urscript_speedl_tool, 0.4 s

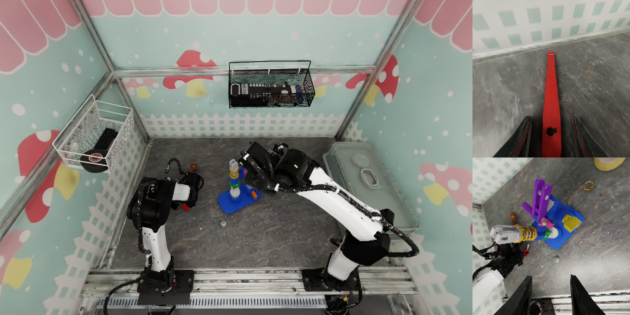R 64 572 365, -18 85 50, 86 38 -33, 41. L -340 870 462, -82 50 28, 31 -2 95, 44. Camera 883, 0 78 63, 100 0 0

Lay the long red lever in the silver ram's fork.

speedl(in_tool([0.000, 0.000, 0.000, 0.00, 0.00, 0.00]), a=5) # right
rq_move(145) # right
speedl(in_tool([0.000, 0.002, 0.000, 0.01, 0.01, 0.01]), a=5) # left
rq_move(232) # left
